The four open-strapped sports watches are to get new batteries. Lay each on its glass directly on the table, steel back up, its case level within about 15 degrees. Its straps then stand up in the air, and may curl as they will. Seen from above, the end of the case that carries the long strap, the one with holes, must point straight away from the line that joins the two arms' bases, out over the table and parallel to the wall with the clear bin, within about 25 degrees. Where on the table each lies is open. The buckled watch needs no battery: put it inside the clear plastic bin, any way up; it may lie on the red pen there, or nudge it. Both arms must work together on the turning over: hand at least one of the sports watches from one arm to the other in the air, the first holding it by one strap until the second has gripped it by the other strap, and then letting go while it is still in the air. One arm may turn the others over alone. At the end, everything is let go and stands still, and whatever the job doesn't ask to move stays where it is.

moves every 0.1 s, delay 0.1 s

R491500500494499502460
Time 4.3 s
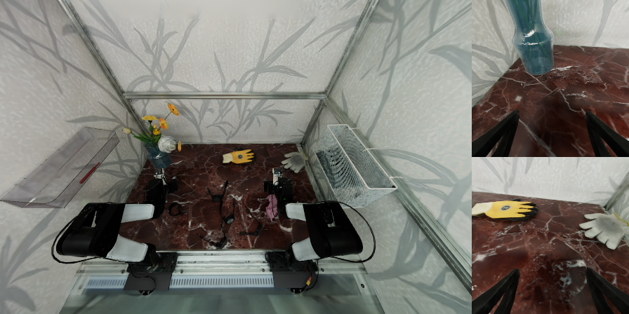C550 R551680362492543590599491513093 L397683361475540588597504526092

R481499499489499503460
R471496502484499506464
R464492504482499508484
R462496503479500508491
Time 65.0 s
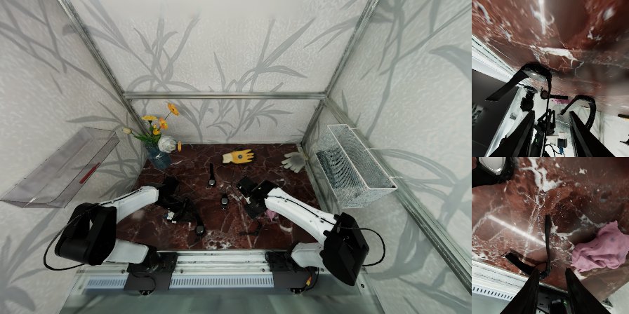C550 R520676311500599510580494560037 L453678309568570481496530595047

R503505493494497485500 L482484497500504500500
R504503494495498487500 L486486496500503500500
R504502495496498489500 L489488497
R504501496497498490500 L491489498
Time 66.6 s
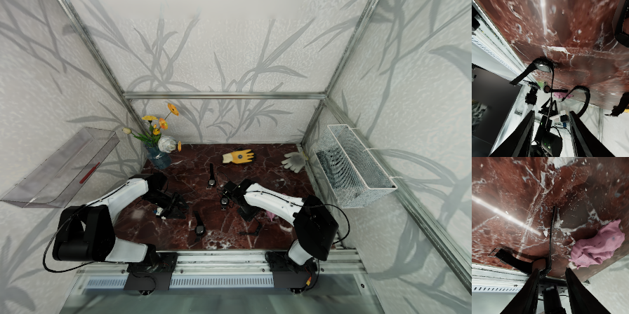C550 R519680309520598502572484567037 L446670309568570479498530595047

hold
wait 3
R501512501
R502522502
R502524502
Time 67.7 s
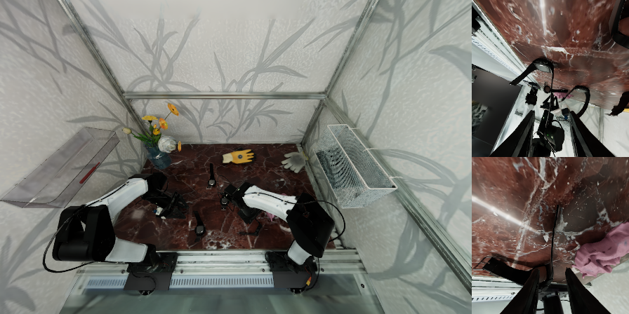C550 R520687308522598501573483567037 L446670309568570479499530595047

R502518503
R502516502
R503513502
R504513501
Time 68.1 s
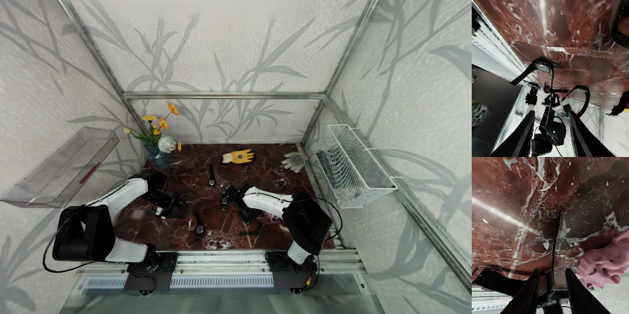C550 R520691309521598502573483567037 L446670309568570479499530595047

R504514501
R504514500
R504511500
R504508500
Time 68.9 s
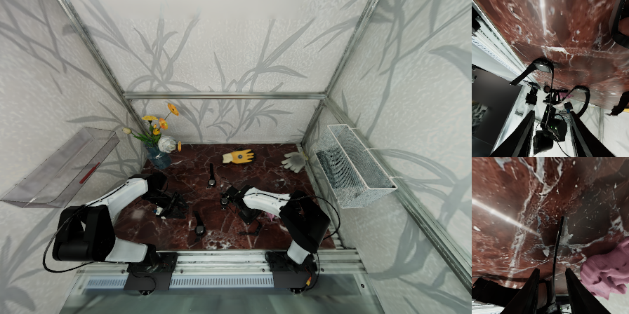C550 R521694310520598502573484567037 L446670309568570479499530595047

R504504499
R502502500
R500501500
hold
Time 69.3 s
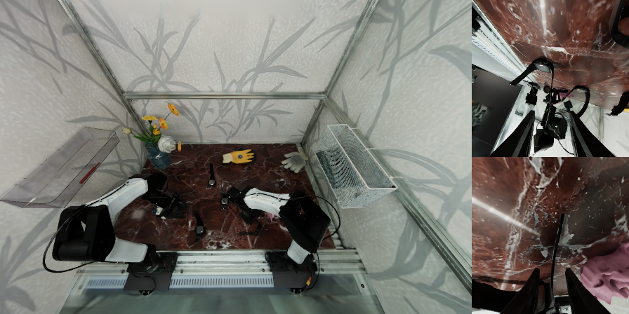C550 R522695310520598502572484567037 L446670309568570479499530595047

hold
hold
hold
R500500499500500500463
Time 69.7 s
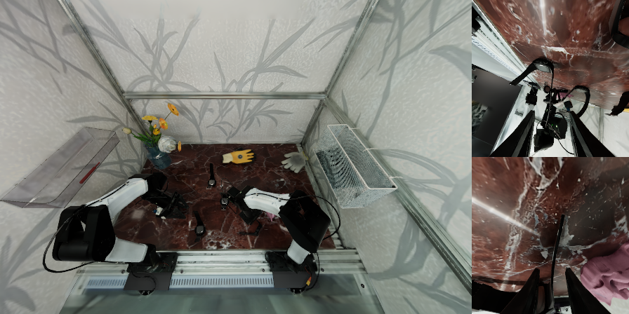C550 R522695310520598502572484568037 L446670309568570479499530595047

R500500499500500500463
R499500499500500500485
hold
hold
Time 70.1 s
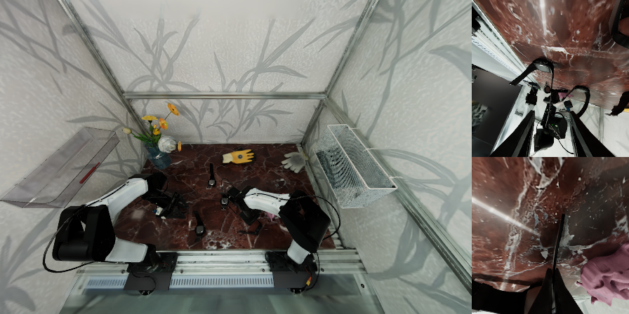C550 R522695309520598502572484568003 L446670309568570479499530595047

hold
R500488500
R501477500
R501464500
R499452501
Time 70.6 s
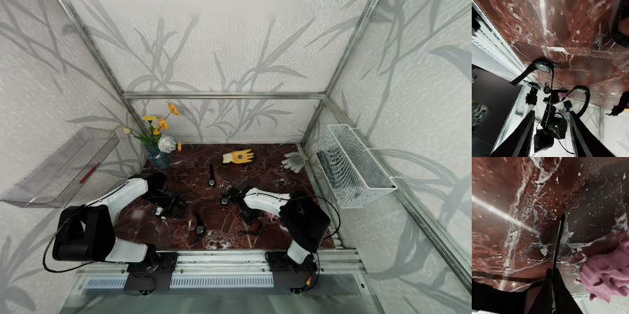C550 R522692309522598500572484568003 L446670309568570479499530595047

R499460500
R502474498
R504488495
R503492497
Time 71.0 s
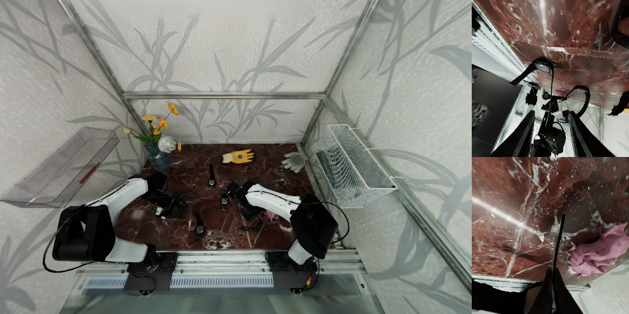C550 R522684310520598501572484568003 L446670309568570479499530595047

R501492499
R500493500
R499493500
R498494501
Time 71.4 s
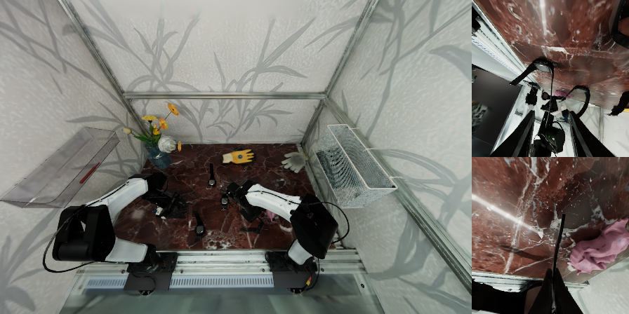C550 R522684309522598500572484568003 L446670309568570479499530595047

R498495502
R499497501
hold
hold
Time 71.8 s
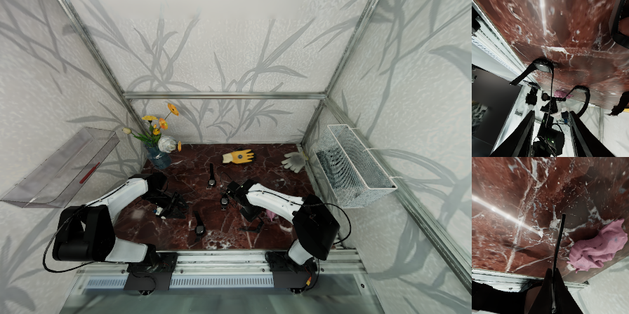C550 R522682309520598501572484568003 L446670309568570479499530595047

hold
R496498513502499508499
R493496525503498516499
R489494536505497523499
R485494542506494526499
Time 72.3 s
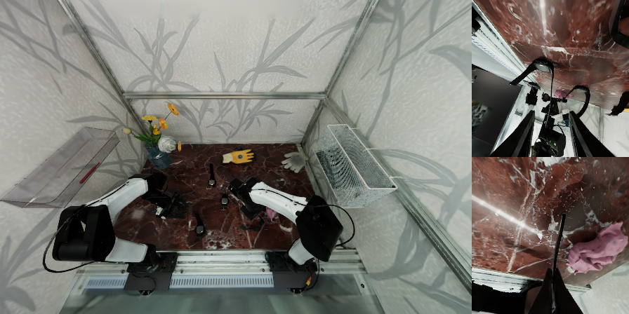C550 R522680314510599503575491565003 L446670309568570479499530595047

R481495542507491527499
R478495543508490528499
R476493544509490529499
R475491545510490530499
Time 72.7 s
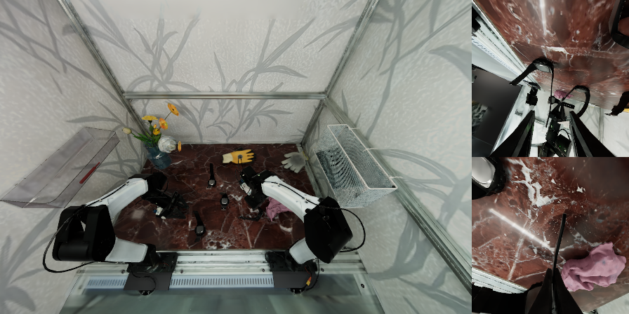C550 R521679325487599507574506567003 L446670309568570479499530595047

R474490545512489530499
R472489546513489530499
R471490547513489530499
R471492547513490530499
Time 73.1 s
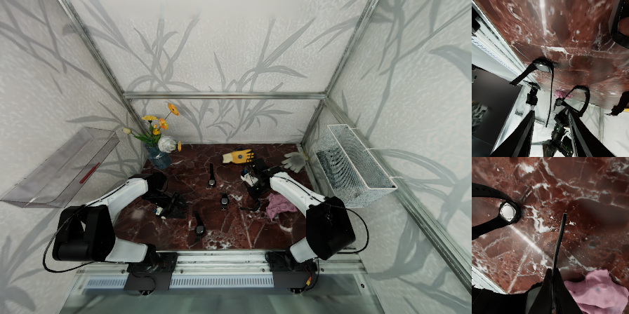C550 R517675336461591513568519571003 L446670309568570479499530595047

R470494548513490530499
R470492549514490530499
R469490550514490530499
R469488551515490531499
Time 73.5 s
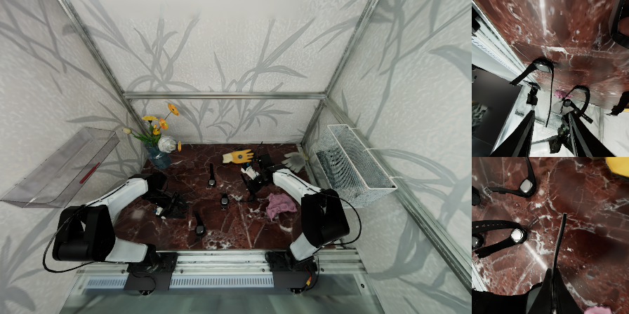C550 R512675348439578517559530575003 L446670309568570479499530595047

R469486551516490531499
R470486550516490531499
R470485550517489531499
R471484549517489531499
